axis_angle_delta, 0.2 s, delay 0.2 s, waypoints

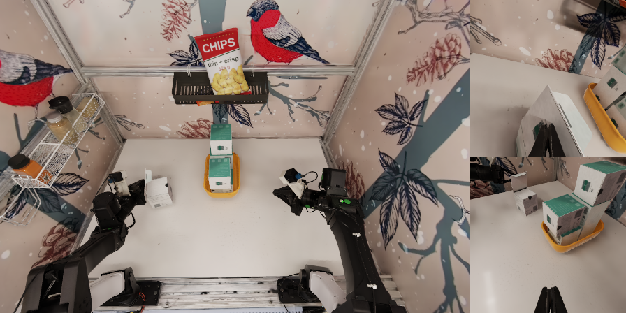R 250 -198 245, 45 78 -43, 87 -50 0, 0. L 348 305 168, 96 -19 -21, -12 -94 30, 0. Camera -117 -47 874, 64 -1 -76, -2 -100 0

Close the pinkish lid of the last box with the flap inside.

right position: 0.0 0.0 0.0; rotation: 0.27 0.96 0.10 0.4
left position: 1.7 -4.4 -2.3; rotation: -0.47 0.67 0.57 3.7
